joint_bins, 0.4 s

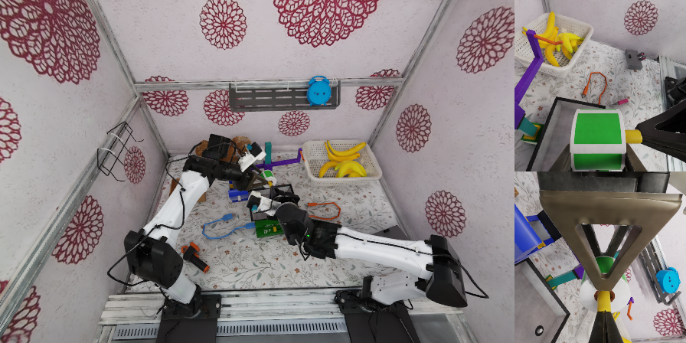R joints 65 81 61 2 49 -47, 281 10 307, 95 25 -17, 27 -43 86, 0. L joints -19 93 93 -49 49 29, 327 49 312, 14 -86 -50, -95 -25 17, 40. Camera -121 67 881, 64 -1 -77, -3 -100 -2

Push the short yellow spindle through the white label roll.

124 131 129 133 123 125 0 128 128 128 128 128 128 0
